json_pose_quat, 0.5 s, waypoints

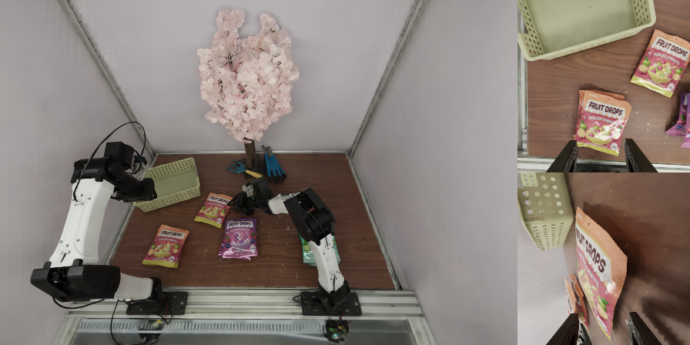R 374 67 41, 11 87 -48, -8 -47 -88, 45. L 281 329 267, 32 2 -95, 8 -100 0, 41. Camera -125 -71 871, 65 2 -76, 1 -100 -2
{"right": {"position": [0.374, 0.067, 0.041], "rotation": [0.512, -0.856, 0.065, -0.027], "gripper": 0.045}, "left": {"position": [0.281, 0.329, 0.267], "rotation": [0.005, -0.986, -0.040, -0.161], "gripper": 0.041}}

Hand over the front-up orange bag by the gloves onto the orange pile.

{"right": {"position": [0.370, 0.095, 0.025], "rotation": [0.505, -0.860, 0.065, -0.024], "gripper": 0.044}, "left": {"rotation": [0.006, -0.986, -0.039, -0.160], "gripper": 0.042}}
